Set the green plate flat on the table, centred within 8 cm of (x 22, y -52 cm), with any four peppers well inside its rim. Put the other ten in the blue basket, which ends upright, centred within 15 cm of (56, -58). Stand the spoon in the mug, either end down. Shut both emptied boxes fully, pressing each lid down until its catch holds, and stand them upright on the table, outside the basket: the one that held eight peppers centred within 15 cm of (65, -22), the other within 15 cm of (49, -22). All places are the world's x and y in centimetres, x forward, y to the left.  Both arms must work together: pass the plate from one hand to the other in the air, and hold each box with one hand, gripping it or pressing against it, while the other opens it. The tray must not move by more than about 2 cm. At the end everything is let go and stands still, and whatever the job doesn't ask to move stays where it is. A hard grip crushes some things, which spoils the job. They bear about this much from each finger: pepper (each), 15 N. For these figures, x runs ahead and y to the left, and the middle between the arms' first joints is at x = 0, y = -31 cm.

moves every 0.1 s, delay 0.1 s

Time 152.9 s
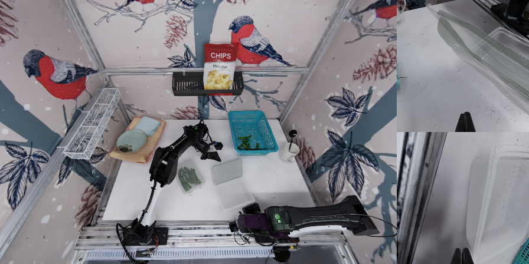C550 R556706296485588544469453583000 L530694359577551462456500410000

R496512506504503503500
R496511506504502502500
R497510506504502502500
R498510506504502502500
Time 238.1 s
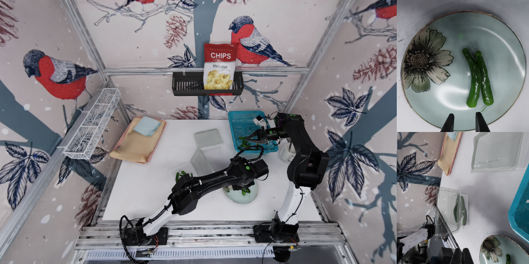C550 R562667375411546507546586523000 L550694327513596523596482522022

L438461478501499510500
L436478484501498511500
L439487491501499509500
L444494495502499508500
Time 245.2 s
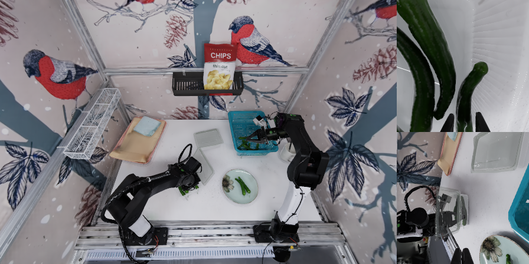C550 R562667375411546507546586523000 L494719336524594523584468544022

L503510501501500500495
L502507500500500501495
L499507497499500502495
L498506497499500502495
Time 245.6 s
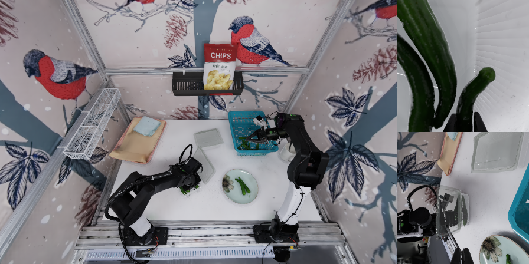C550 R562667375411546507546586523000 L495720337525594525583466544017

L498506497499500502495
L498506497499500502495
L497505497
L497505496
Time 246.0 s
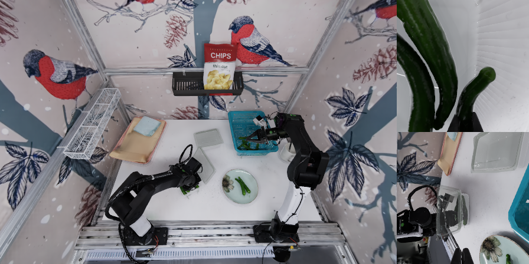C550 R562667375411546507546586523000 L495720337525594525583466544012

L497505496
L497505496
L497505497
L497505496
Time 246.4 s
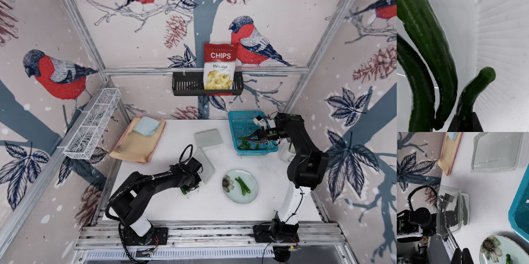C550 R562667375411546507546586523000 L495720338525594525583466544012

L497505496
L496505496
L496505496
L496505496
L496505496
L496505496
L496505496
L496505496
L494492495
L492479494
L491463494
L492448495
L498433501
L500427503503501498500
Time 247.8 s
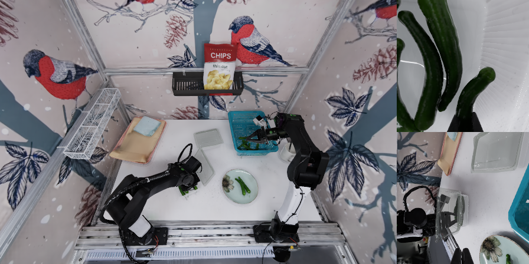C550 R562667375411546507546586523000 L493714335522595522584470545012

L498446500
L495467497
L494483495
L497486498
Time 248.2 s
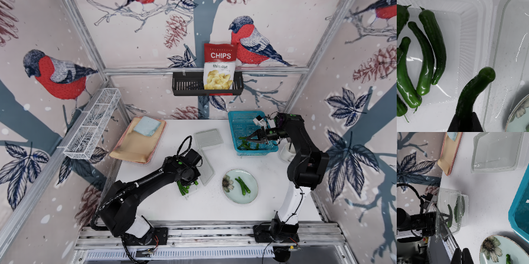C550 R562667375411546507546586523000 L493702335522595522584470545012

L500484502503501498500
L501483504504501497500
L502483504504501497500
L503486505504501497500
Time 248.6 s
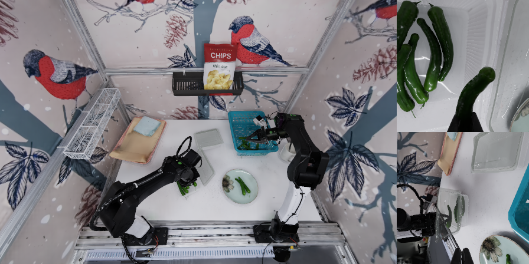C550 R562667375411546507546586523000 L492701334521595521584471545012

L502492504
L500498502
hold
hold
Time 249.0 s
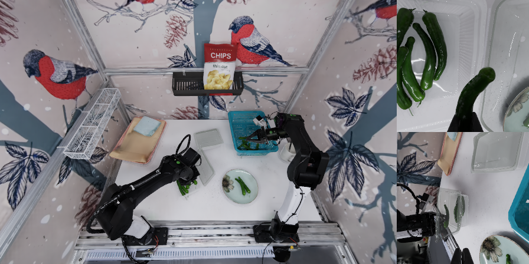C550 R562667375411546507546586523000 L493698335523594524584468544012

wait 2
L509479499
L518459498500501500500
L525442497
L525442493498501502500
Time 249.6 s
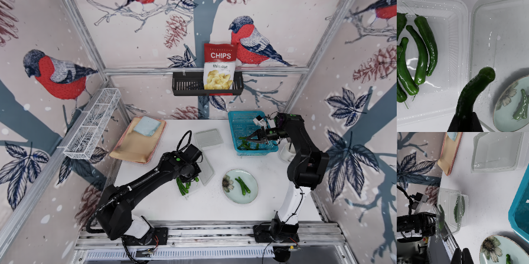C550 R562667375411546507546586523000 L497688337527593526584464541012

L519453488494500505500
L516458486493500507500
L520472485493500508500
L524484485494500507500
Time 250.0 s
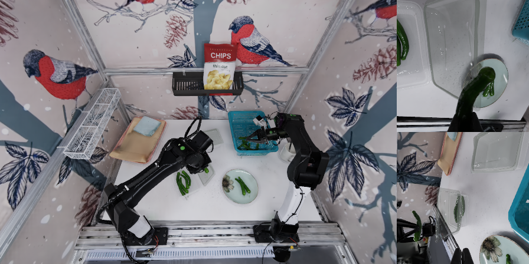C550 R562667375411546507546586523000 L508665337531591528584460537012

L526495486494500507500
L530505488495500506500
L535509491497500505500
L538512491498500504500
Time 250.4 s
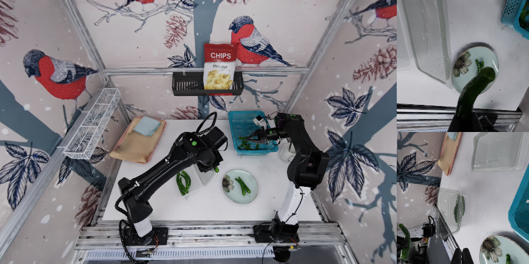C550 R562667375411546507546586523000 L519659333531592524586462534012

L526513495498499503500
L527516496499499503500
L530518496499499502500
L539520497500500502500
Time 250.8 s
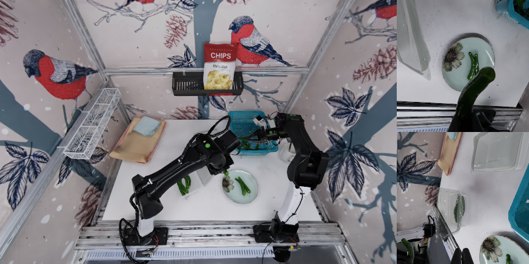C550 R562667375411546507546586523000 L530661332531592523587462532012

L538533495
L531542497499500502500
L525547499
L523551501500499502500
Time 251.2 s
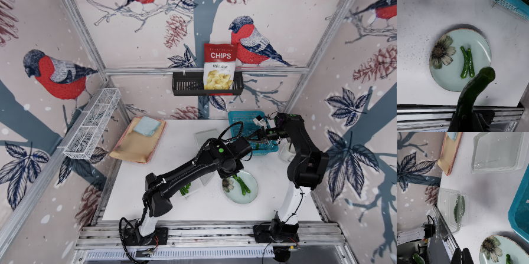C550 R562667375411546507546586523000 L538668329531593521588464530012

L524553501
L524555500500499502500
L519542501
L518542501
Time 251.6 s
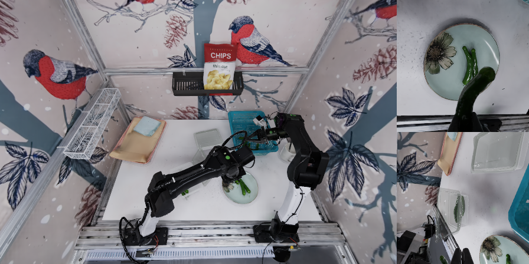C550 R562667375411546507546586523000 L544682329529594520589466529012

L517545500500499502500
L517554498
L514546498500500503500
L513547498
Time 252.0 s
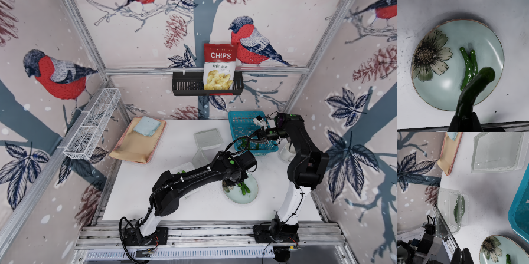C550 R562667375411546507546586523000 L548691329529594520589466529012

L514546499500499502500
L515554498
L510547497499499503500
L506545496499499503500
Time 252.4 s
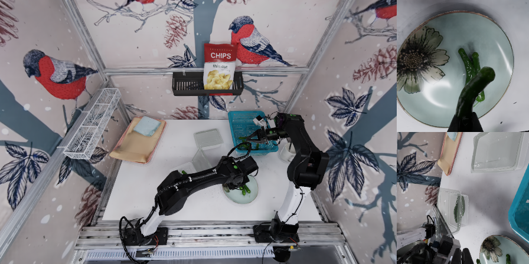C550 R562667375411546507546586523000 L552701329529594519590466528012

L505539498
L503542498
L501547497
L500540496500499503511
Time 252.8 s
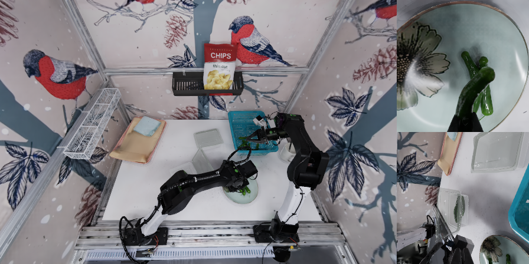C550 R562667375411546507546586523000 L553709329529594519590466528012

L500529497500499502511
L501520497500499502507
L499518497
L495496496500498504500
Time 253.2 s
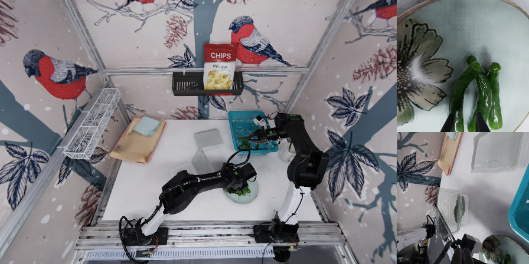C550 R562667375411546507546586523000 L554714330530593519590466528022

L492474496499498504500
L484455496500498505500
L477441496500498505500
L468435495500497506500
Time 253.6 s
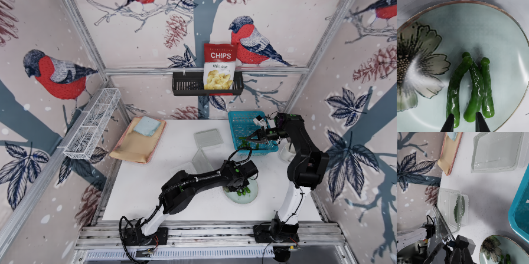C550 R562667375411546507546586523000 L553706329528594519590467528022

L464435496500497508500
L460439497500497509500
L456444497500497511500
L445455496500498513500
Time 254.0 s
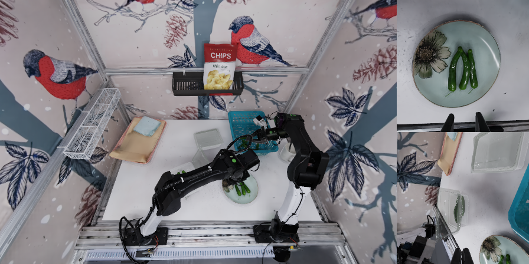C550 R562667375411546507546586523000 L547683329528594521590467529022

L436462496500498514500
L432477496500497514500
L436488497501497513500
L441499497501498513500
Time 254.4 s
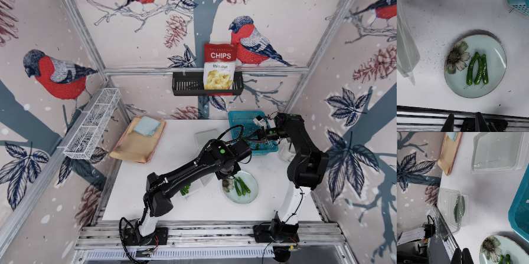C550 R562667375411546507546586523000 L531669329520595523591473532022

L445506497501498513500
L448507499502498512500
L449506500502498510500
L452511501502499510500
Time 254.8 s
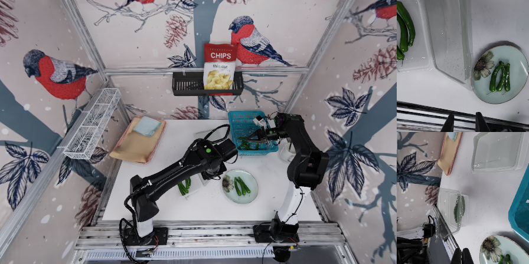C550 R562667375411546507546586523000 L515669328511597524592481534022

L454518502502499510500
L457525501501499510500
L464532502501499509500
L470535503501500508500
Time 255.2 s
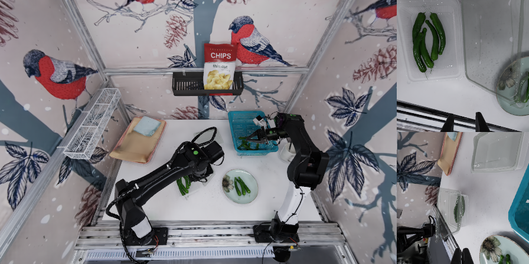C550 R562667375411546507546586523000 L500673328502597523593489536022

L475536504502500507500
L483527505502500505500
L486522505502500504500
L488519505502500504500
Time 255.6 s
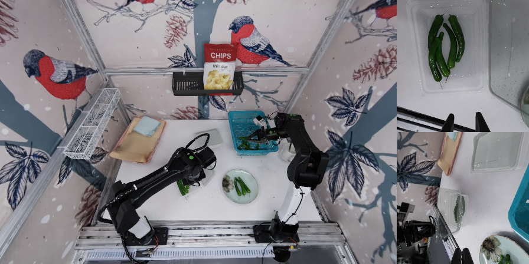C550 R562667375411546507546586523000 L492683328496597522593495537022

L486519503502500504500
L486518501501500505500
L488515501501500504500
L489513501501500504500
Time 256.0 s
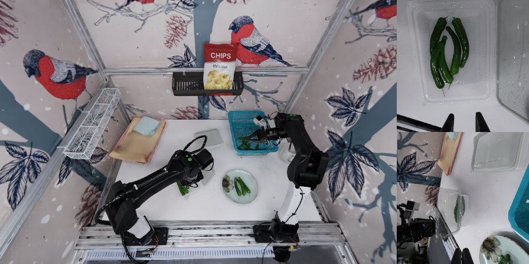C550 R562667375411546507546586523000 L490688328495597523593496537022

L489513501501500504500
L489512500501499504500
L489512500501499504500
L489511500501499504500
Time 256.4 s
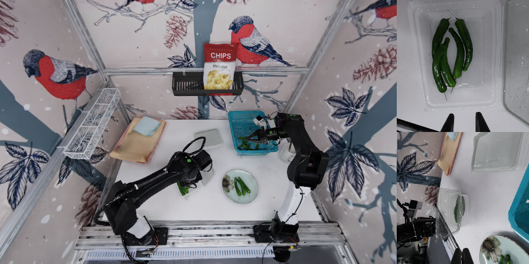C550 R562667375411546507546586523000 L488691329494597523593497537022

L490509500501499504500
L492507500501500503500
L493506499501500503500
L493505499500500503500
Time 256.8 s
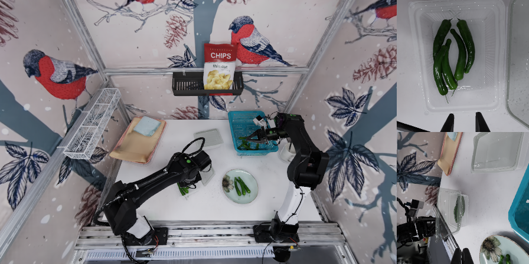C550 R562667375411546507546586523000 L487692329493597523593497537022

L492505499500500504500
L493505499500499504500
L493505498500499503500
L495504498
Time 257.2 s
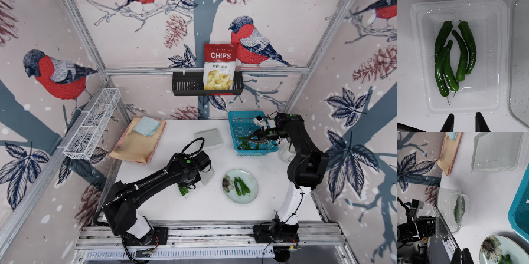C550 R562667375411546507546586523000 L486692329492597524593499537022

L497502499
hold
hold
hold
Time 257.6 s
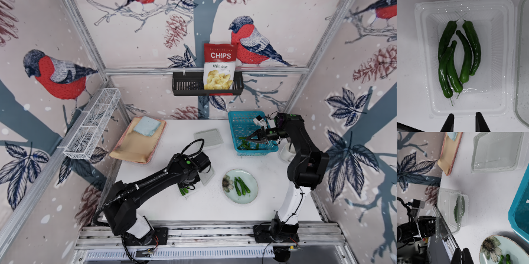C550 R562667375411546507546586523000 L485693329490597524593500537022

L497511508500501496500
L494523516500501492500
L494529519500502491500
L501532520500504488500
L508529521501506487500
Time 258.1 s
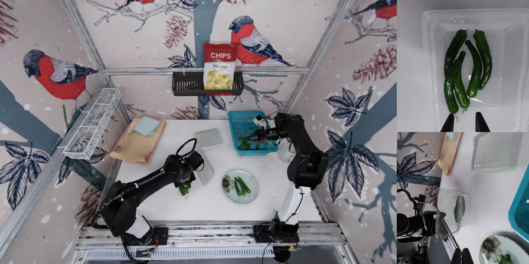C550 R562667375411546507546586523000 L480700332492597523591498540022

L510527520501507487500
L511521517502507489500
L513520512501506491500
L513521507500505494500
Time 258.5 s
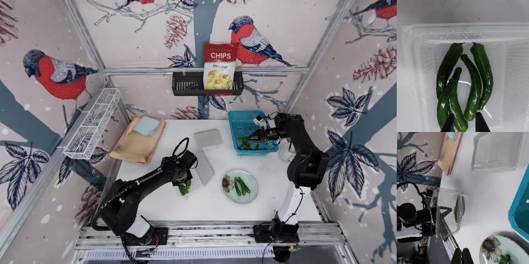C550 R562667375411546507546586523000 L478708338501597525592489538022

L512520504499504495500
L511518503498504496500
L509516502498503496500
L509515502498503497500
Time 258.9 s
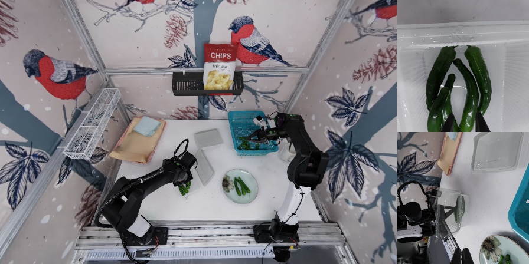C550 R562667375411546507546586523000 L480712339504597526592487537022

L507516500498503497500
L507516500498503497500
L507514500498503497500
L507510500498502498500
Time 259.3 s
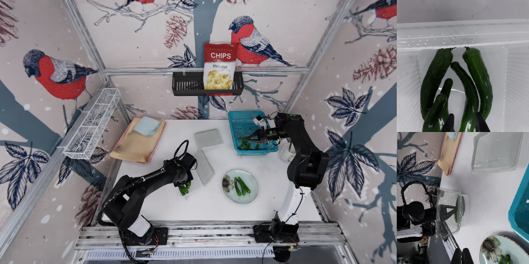C550 R562667375411546507546586523000 L480715339504596526592486536022

L507508500498502498500
L506507499498502498500
L506507499498502498500
L505507498497502498500
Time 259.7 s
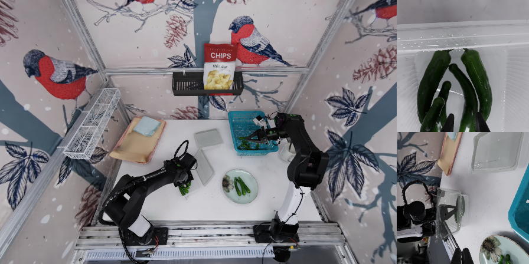C550 R562667375411546507546586523000 L480715340505596526592486536022

L504506498497502498500
L503504498
L502501499
hold
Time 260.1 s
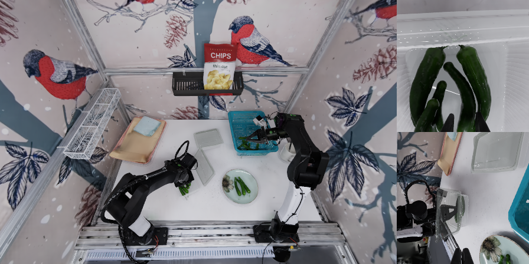C550 R562667375411546507546586523000 L482717339507597524592485535022

hold
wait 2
L500505500
L501510500
L502514501
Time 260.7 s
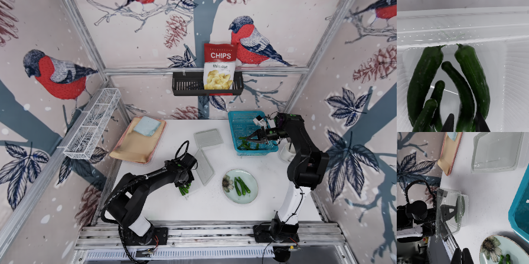C550 R562667375411546507546586523000 L482718339507597524593485535022

L503515502
L503509502501500500495
L502505501502500500495
L501505500501500501495
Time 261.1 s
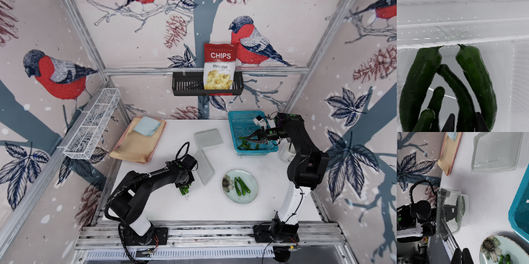C550 R562667375411546507546586523000 L482720340507597524593484535019

L500505499500500501495
L500505499500500501495
L500505498500500501495
L499505498500500501495
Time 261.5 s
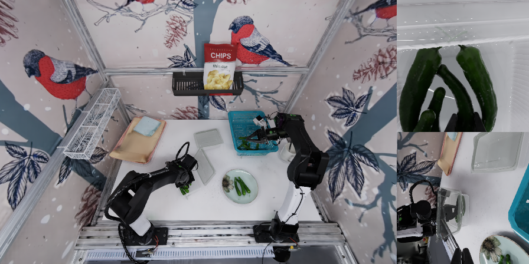C550 R562667375411546507546586523000 L482721340508597525592484534016

L499505498499499501495
L499505498499499501509
L498505497
L499505497
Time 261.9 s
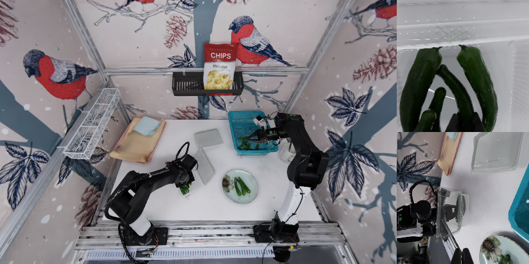C550 R562667375411546507546586523000 L482721340508596525592483534015

L498505497
L498505497
L498505497
L498505497
L498505497
L498505497
L498505497
L497492496
L496479496
L496463496
L497448498
L499434501
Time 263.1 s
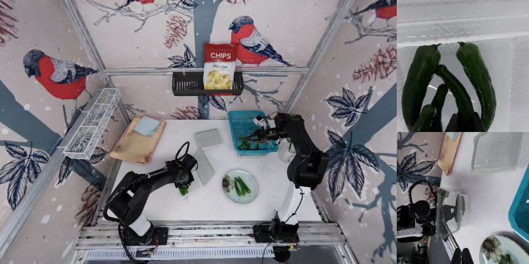C550 R562667375411546507546586523000 L481718339506597523593486535015

L499430500
L497450496
L495470493
L494486492
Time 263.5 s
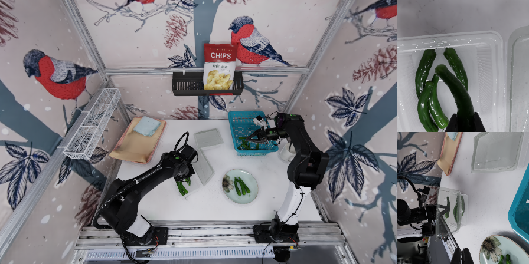C550 R562667375411546507546586523000 L483701341508596526592483535015

L496488494
L499487499
L500487500
L501486502
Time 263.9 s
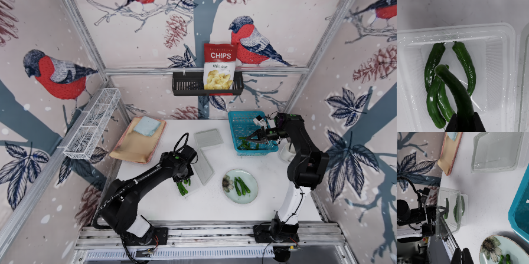C550 R562667375411546507546586523000 L481701339506597522593487535015

L502488502503500499500
L502493502
hold
hold
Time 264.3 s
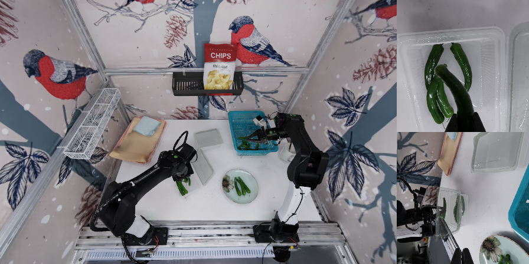C550 R562667375411546507546586523000 L481698339507597524592485535015

hold
R500500500500500500509 L507488501500499500500
L514475500501499499500
L521464501501498498500
L515476499
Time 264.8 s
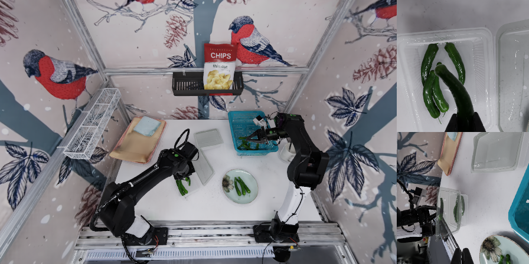C550 R562667375411546507546586523000 L486690340510596527592481533015

L512481496498496502500
L511482495496496503500
L516474496497496502500
L512480498498496501500
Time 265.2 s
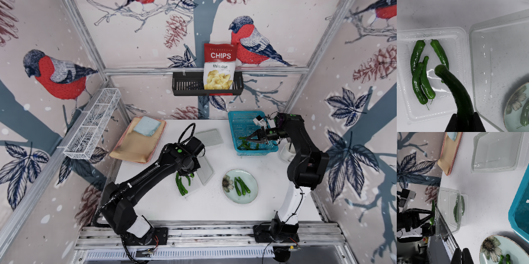C550 R562667375411546507546586523000 L491681340511595528592479534015

L511481496498496502500
L512481495497496503500
L518474497497496502500
L512482498498496502500
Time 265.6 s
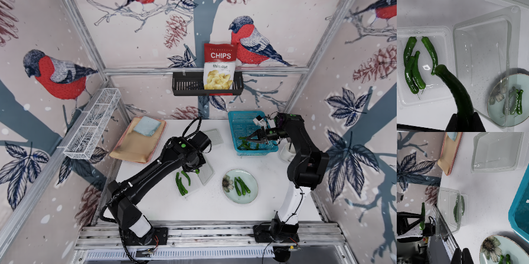C550 R562667375411546507546586523000 L499669340513594530590476536015

L515488497498495501500
L521493496498495501500
L533490498499495499500
L525495499499495499500
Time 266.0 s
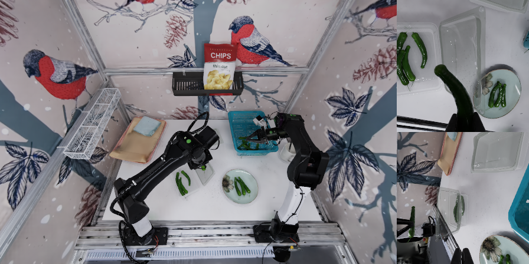C550 R562667375411546507546586523000 L505662340515594531589474537015

L526502500500494498500
L529508500501493498500
L540509502503493496500
L535509503502495496500
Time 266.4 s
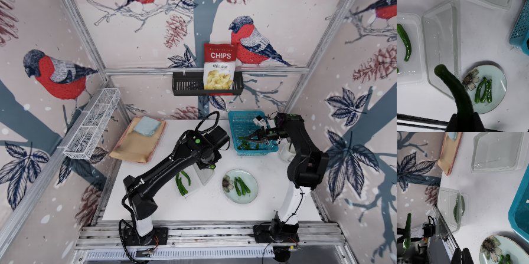C550 R562667375411546507546586523000 L516660338517593534586469540015

L537508506503494494500
L540505507504493493500
L547505508505493492500
L539507505504495493500
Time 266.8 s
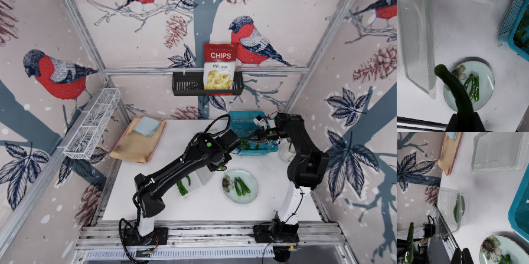C550 R562667375411546507546586523000 L525661338521591537583464542015

L538511506504494494500
L539513507504493494500
L547515508505493493500
L538515506504495495500
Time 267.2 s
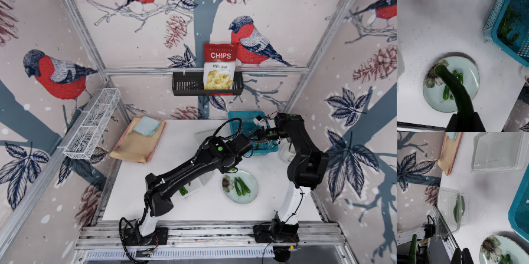C550 R562667375411546507546586523000 L539662338526587542579456544015

L532524505502495497500
L528530507502495498500
L531538508501495498500
L526534508501496499500
